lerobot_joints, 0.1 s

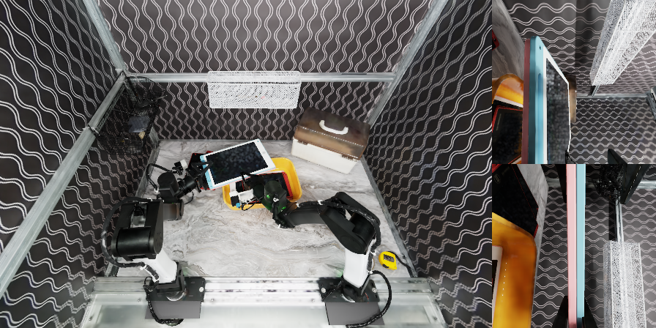R joints 47 111 53 54 8 -91, 383 71 177, 78 63 -6, 3 6 100, 10. L joints 4 96 33 64 53 -92, 397 204 198, 67 -74 0, 1 1 100, 69. Camera -119 58 882, 62 0 -78, 1 -100 0
{"right_j1.pos": 46.6, "right_j2.pos": 111.2, "right_j3.pos": 53.3, "right_j4.pos": 54.4, "right_j5.pos": 7.9, "right_j6.pos": -91.2, "right_grip.pos": 11, "left_j1.pos": 4.1, "left_j2.pos": 95.7, "left_j3.pos": 32.9, "left_j4.pos": 63.7, "left_j5.pos": 52.6, "left_j6.pos": -91.8, "left_grip.pos": 74}

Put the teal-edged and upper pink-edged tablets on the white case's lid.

{"right_j1.pos": 46.6, "right_j2.pos": 110.3, "right_j3.pos": 53.2, "right_j4.pos": 55.9, "right_j5.pos": 7.8, "right_j6.pos": -90.3, "right_grip.pos": 0, "left_j1.pos": 4.3, "left_j2.pos": 95.3, "left_j3.pos": 32.7, "left_j4.pos": 62.6, "left_j5.pos": 51.7, "left_j6.pos": -91.1, "left_grip.pos": 75}
